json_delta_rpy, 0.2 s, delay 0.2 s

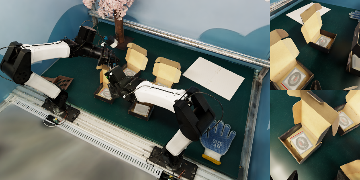R 162 47 157, 53 52 -67, 74 -67 7, 55. L 288 125 186, 43 -79 -44, -88 -47 0, 0. Camera -366 -309 899, 57 29 -77, 45 -89 0

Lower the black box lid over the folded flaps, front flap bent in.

{"left": {"position": {"x": -19.2, "y": -3.3, "z": -9.7}, "rotation": {"roll": 1.3, "pitch": 0.8, "yaw": -5.2}}}
